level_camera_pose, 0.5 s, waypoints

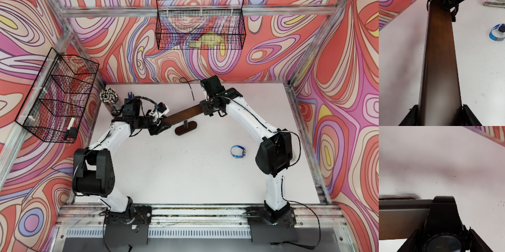R 77 772 545, -15 86 49, 91 -7 40, 53. L -126 794 471, 75 57 33, 41 -2 -91, 48. Camera 938, -2 87 49, 100 2 0
R519693386485586549591493540053 L468698368575557533541498409048

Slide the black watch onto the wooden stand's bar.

R506692381486586549592493539049 L468699368575557533541499409042
